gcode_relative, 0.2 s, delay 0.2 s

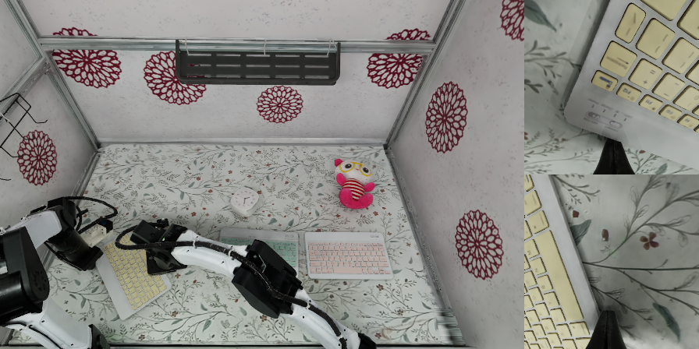R 253 207 14, 17 33 -93, 29 -92 -27, 0. L 252 421 14, -3 1 -100, -41 -91 0, 0. Camera -112 -71 881, 63 -1 -77, 0 -100 1

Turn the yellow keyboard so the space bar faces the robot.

T1 G91 G1 X-4.7 Y-4.8 Z0.6 A-1.3 B0.5 C0.4 S0.0
T2 G91 G1 X18.1 Y-14.7 Z1.1 A0.1 B-0.2 C-3.8 S0.0
